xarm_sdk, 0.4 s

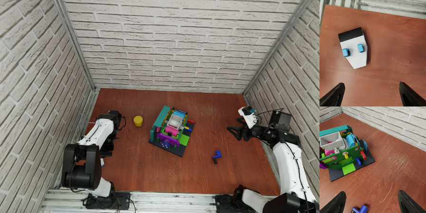R 304 -282 251, 64 54 -55, 64 -77 -1, 78. L 225 366 98, -11 41 -91, 98 18 -4, 83. Camera -111 93 905, 61 -2 -79, 2 -100 4
right.set_servo_cartesian([304.3, -282.4, 251.1, -179.4, -56.9, 39.4])
right.set_gripper_position(717)
left.set_servo_cartesian([224.5, 365.9, 97.6, -177.4, -24.8, 99.3])
left.set_gripper_position(755)

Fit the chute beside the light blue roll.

right.set_servo_cartesian([304.5, -282.4, 251.3, -179.5, -56.9, 39.5])
right.set_gripper_position(720)
left.set_servo_cartesian([192.1, 388.1, 74.4, -180.3, -29.2, 112.3])
left.set_gripper_position(760)
